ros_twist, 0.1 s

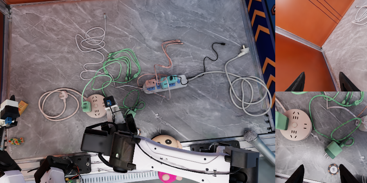R 157 68 122, 40 9 -91, 23 -97 1, 60. L 261 414 233, 97 -3 -22, -20 -55 -81, 59. Camera 139 5 768, 18 -2 -98, -9 -100 0

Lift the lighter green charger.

right_twist: {linear: {x: -0.018, y: -0.013, z: -0.047}, angular: {x: -0.02, y: 0.02, z: -0.71}}
right_gripper: {position: 0.060}
left_twist: {linear: {x: 0.000, y: 0.000, z: 0.000}, angular: {x: 0.00, y: 0.00, z: 0.00}}
left_gripper: {position: 0.060}
